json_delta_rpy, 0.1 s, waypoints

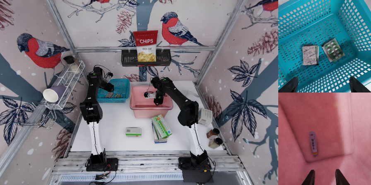R 411 -91 131, 6 4 -100, 97 -25 5, 29. L 543 317 168, 40 -22 -89, -48 -88 -1, 76. Camera -122 61 886, 65 0 -76, -1 -100 0

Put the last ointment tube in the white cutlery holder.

{"right": {"position": {"x": -11.2, "y": -11.1, "z": -48.3}, "rotation": {"roll": -3.8, "pitch": 6.8, "yaw": 4.0}, "grip": 0.35}, "left": {"position": {"x": 0.4, "y": 0.1, "z": 0.6}}}
